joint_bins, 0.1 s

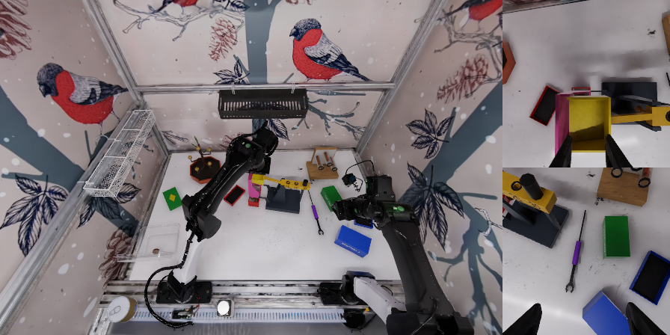R joints -5 58 60 -59 -11 -17, 255 -292 216, 55 15 -82, 27 -96 0, 76. L joints -38 127 143 -82 -12 -26, 412 25 242, 45 -7 -89, -15 -99 0, 28. Camera -121 34 899, 64 2 -77, 1 -100 -2

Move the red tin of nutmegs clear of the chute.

128 128 128 128 128 128 216 126 128 129 127 122 122 77
